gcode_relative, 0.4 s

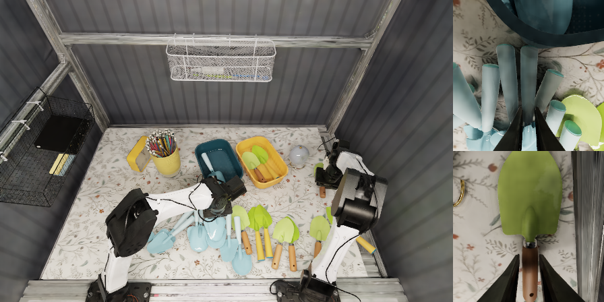R 391 -452 23, 13 -4 -99, -27 -96 0, 33. L 274 -8 36, 25 4 -97, 16 -99 0, 20. Camera -106 -40 893, 62 -1 -79, -1 -100 0

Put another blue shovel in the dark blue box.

T1 G91 G1 X0.0 Y0.1 Z-0.2 A0.0 B0.0 C0.0 S32.6
T2 G91 G1 X0.0 Y0.1 Z-0.5 A0.0 B0.0 C0.0 S19.4
